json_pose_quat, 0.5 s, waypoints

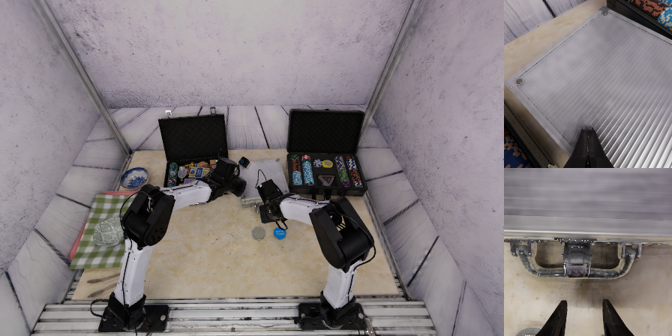R 354 -138 33, 40 6 -91, 16 -99 1, 32. L 487 -27 78, 59 -48 -65, -64 -77 -1, 0. Camera -133 -58 884, 65 0 -76, -1 -100 0
{"right": {"position": [0.354, -0.138, 0.033], "rotation": [0.012, -0.975, -0.079, -0.208], "gripper": 0.032}, "left": {"position": [0.487, -0.027, 0.078], "rotation": [0.138, 0.852, -0.313, 0.397], "gripper": 0.000}}

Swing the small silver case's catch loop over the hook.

{"right": {"position": [0.368, -0.132, 0.040], "rotation": [0.026, -0.922, -0.068, -0.380], "gripper": 0.031}, "left": {"position": [0.476, -0.021, 0.051], "rotation": [0.129, 0.868, -0.318, 0.359]}}
